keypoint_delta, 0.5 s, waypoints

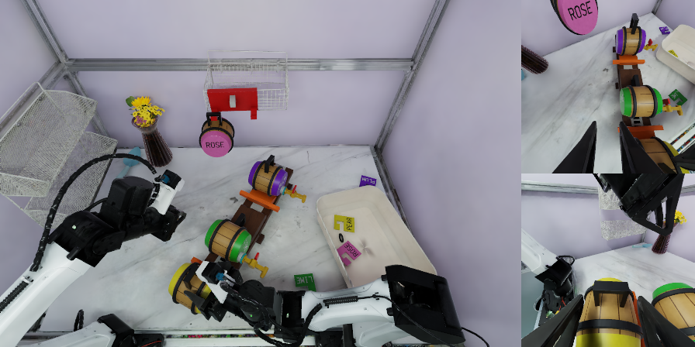R -147 679 234, -87 18 46, 47 2 88, 67. L -211 617 380, 35 71 61, 87 0 -49, 29. Camera 884, 0 77 64, 100 0 0

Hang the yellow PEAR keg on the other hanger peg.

R484497510496492492499500501 L500500500504500498496500502
